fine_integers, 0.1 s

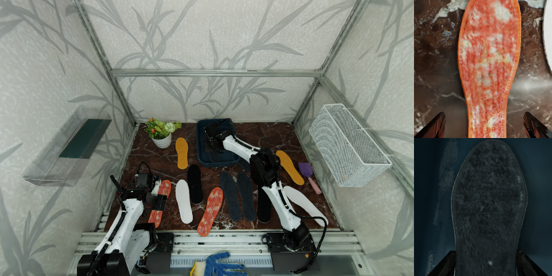R 502 23 43, 48 14 -87, 19 -98 -6, 63. L 161 305 47, 23 -1 -97, -9 -100 -1, 80. Camera -119 57 878, 64 0 -77, 0 -100 0
50235,2318,4307,-29267,-2527,-7646,6298,16051,30502,4727,31126,-1464,3720,7997

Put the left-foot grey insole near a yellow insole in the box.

50766,2908,5446,-29148,-2164,-8362,4569,15299,30350,4575,31110,-1586,3296,8024
